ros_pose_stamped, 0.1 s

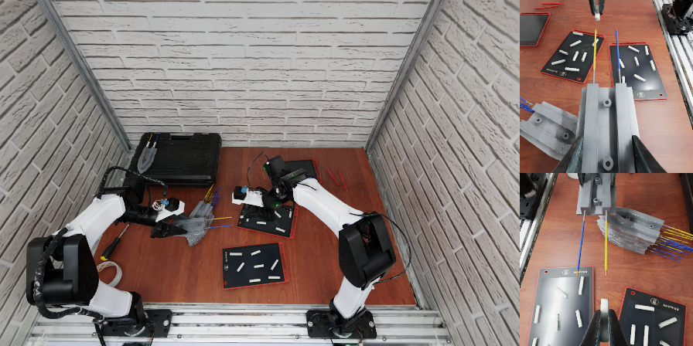R 284 -21 175, -7 70 -71, 100 7 -2, 5. L 255 183 156, 5 -81 -58, -100 -7 1, 42. Camera -134 -58 910, 63 0 -78, 0 -100 1
right_pose: {position: {x: 0.2845, y: -0.0210, z: 0.1749}, orientation: {x: -0.633, y: -0.675, z: -0.251, w: 0.285}}
right_gripper: {position: 0.0053}
left_pose: {position: {x: 0.2553, y: 0.1834, z: 0.1559}, orientation: {x: 0.652, y: -0.603, z: 0.333, w: 0.317}}
left_gripper: {position: 0.0417}

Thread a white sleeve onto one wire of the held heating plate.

right_pose: {position: {x: 0.2843, y: -0.0113, z: 0.1760}, orientation: {x: -0.633, y: -0.676, z: -0.253, w: 0.279}}
right_gripper: {position: 0.0000}
left_pose: {position: {x: 0.2553, y: 0.1836, z: 0.1556}, orientation: {x: 0.652, y: -0.603, z: 0.333, w: 0.316}}
left_gripper: {position: 0.0000}
